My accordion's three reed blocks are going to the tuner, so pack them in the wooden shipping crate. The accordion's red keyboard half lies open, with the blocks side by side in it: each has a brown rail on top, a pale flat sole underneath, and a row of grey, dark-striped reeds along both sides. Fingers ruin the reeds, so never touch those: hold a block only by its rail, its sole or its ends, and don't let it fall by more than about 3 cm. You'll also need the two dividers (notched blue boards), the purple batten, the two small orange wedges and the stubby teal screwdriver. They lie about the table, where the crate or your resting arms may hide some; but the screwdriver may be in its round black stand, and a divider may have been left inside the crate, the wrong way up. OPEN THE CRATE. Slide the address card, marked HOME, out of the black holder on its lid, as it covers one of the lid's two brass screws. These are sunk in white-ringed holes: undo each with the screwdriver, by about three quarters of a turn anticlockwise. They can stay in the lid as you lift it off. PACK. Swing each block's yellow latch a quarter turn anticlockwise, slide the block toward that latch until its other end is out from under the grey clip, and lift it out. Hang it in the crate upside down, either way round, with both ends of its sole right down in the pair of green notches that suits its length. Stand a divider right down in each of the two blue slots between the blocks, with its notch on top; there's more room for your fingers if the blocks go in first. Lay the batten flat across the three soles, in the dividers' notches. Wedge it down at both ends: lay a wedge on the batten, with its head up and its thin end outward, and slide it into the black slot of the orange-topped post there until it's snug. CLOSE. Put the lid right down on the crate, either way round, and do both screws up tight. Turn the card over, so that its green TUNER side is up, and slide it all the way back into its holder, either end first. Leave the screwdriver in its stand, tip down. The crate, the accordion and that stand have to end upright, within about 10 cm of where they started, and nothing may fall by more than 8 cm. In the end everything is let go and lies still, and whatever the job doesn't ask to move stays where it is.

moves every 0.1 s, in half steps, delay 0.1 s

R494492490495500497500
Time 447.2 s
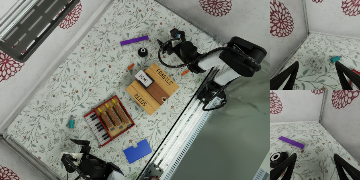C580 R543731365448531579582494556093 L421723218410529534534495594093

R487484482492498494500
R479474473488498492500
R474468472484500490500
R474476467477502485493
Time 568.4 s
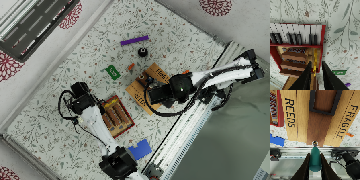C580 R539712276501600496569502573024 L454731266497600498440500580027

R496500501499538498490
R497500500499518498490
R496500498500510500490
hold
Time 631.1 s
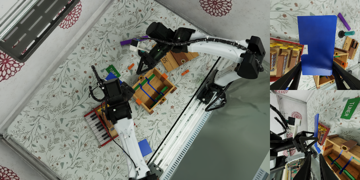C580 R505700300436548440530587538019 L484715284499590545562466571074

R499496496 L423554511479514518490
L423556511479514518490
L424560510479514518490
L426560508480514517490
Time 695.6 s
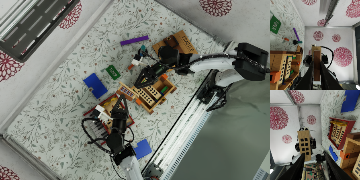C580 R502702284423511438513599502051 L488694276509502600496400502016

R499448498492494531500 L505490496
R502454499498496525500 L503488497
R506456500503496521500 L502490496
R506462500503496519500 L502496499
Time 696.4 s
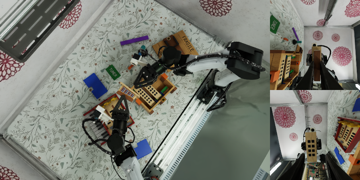C580 R501697284423500436503600496051 L488693275510500600497400501016

R503484500504500507500
R500488500502500506500
R500492500
R500494500
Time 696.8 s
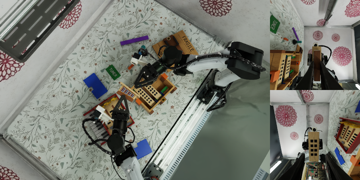C580 R501695284424498435500600497051 L488693275510500600497400501016

hold
hold
hold
hold
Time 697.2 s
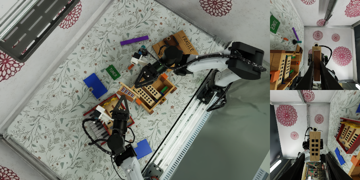C580 R501695284424497435499600497051 L488693275510500600497400501016

hold
R488500495500500500495
R480500489500500500495
R477498485
R473502484
R474510485
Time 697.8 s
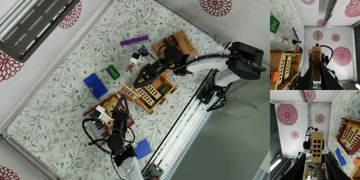C580 R500693283424497435497600498047 L488693275510500600497400501016

R472512489
R474510491
R472510489
R474510488
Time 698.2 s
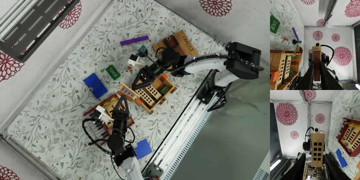C580 R498693281425496434497600498047 L488693275510500600497400501016

R477514491
R482514494
R486514496
R487512498
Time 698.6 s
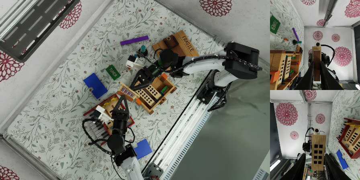C580 R496693280424496435497600498047 L488693275509500600497400501016

R487512498
R487512498
R490512498
R494510500
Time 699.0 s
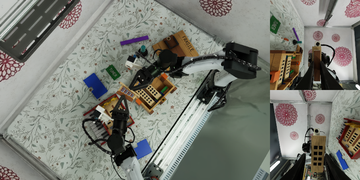C580 R495693279424497435498600498047 L488694275509501600496400501016

R497504500
hold
hold
hold
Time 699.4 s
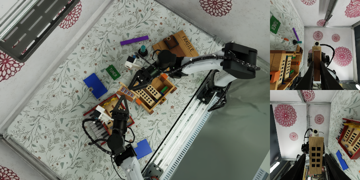C580 R495694280424498436499600497047 L488694275509501600497400501016

hold
R500500500500500500474
R502500499500500500474
R500500500500500500486
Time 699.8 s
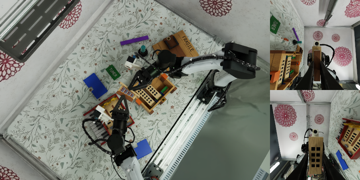C580 R495694279424498436499600497033 L488693275509500600497400501016

R502498499500500503490
R502498499498500501490
R502500499498500501490
R502498499
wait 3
L500500500499500498515
L500500500499500498515
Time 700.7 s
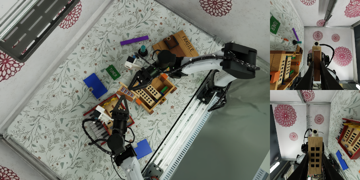C580 R494694279424498436499600497031 L488693275509500600497400501017

L500500500499500498512
hold
R501506504
R501506504
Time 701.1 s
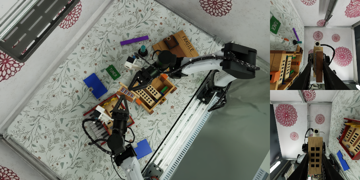C580 R494694279424496435498600497031 L488694275509501600497400501029

R501506504 L497498481
R501504502 L496496464
L485494439
L473490423504502502500
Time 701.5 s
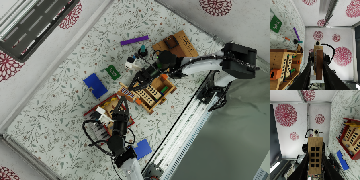C580 R495694279424497435499600497031 L488694272509501600496400502029

L478490437
R505504503506500495490 L487494454501506502500
R510508505512500490490 L493494464501508502500
R518512508518502484490 L496498474500508500500
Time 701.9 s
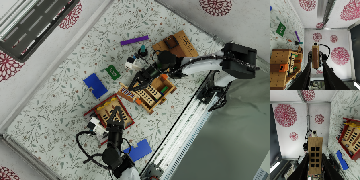C580 R495695279424499435500600497031 L483692263507499600498400499029

R523506512525504484490 L497500481
R526504515528504481490 L506502492
R526510518532504475490 L505502493
R527514519533504474490 L502502493
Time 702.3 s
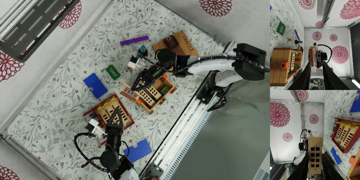C580 R499698280423512437509599508031 L482692262509499600498400499029

R531518521535504470490 L502502493
R537524521538504467490 L500500494
R539524521538504465490
R545526522541504462490
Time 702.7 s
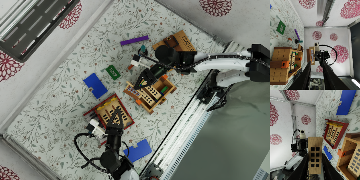C580 R502700283425532442523595523031 L483692261510499599498400499029

R551528522543504461490
R555528521544502459490
R559526520544502459490
R561524519544502459490
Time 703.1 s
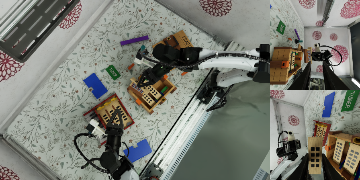C580 R508705288431556453540583540031 L483692261510499599498400499029

R561522519544502459490
R562520520546502458490
R562520523546504458490
R562524526544504457490
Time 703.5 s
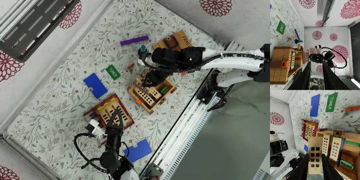C580 R515708290443575468554564555031 L483692261510499599497400499029

R562530529543506455490
R563530530545506454490
R563526530546506455490
R564522532546506455490
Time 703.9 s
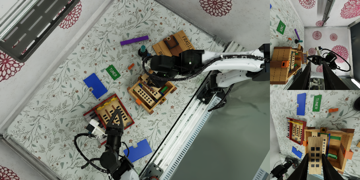C580 R521712293458590486564540565031 L483692261510499599497400499029

R564520532546508455490
R559530531538508462490
R552534527531508468490
R545536525525508474490
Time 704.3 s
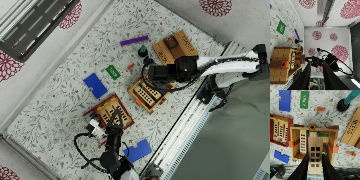C580 R527716296473596505569516571031 L483692261510499599497400499029

R540530519517508477490
R534530515511506482490
R530528511507506486490
R526528509505504488490
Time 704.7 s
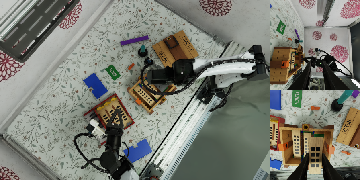C580 R530720298479597512571507570031 L483692261510499599497400499029

R521522506505504490490
R515520505505504493490
R518518506503504492490
R518518506503504492490
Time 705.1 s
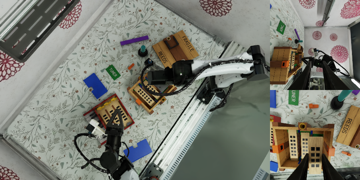C580 R531723298480597512571506570031 L483692261510499599497400499029

R517520504503504492490
R518518506503504492490
R520512504503504492490
R520508504503504492490
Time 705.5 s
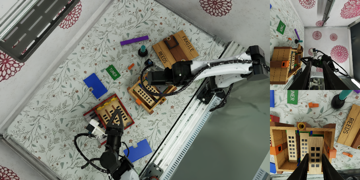C580 R530724299479597512571506570031 L483692261510499599497400499029

R520506504503504492490
R520506504504504489490
R520506504504504489490
R520506504502504490490
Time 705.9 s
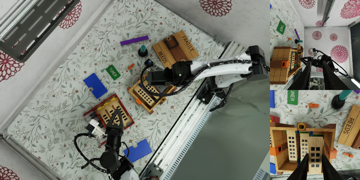C580 R530725299479597513571506570031 L483692261510499599497400499029

R517502504502502493490
R513500502
R507500502
hold
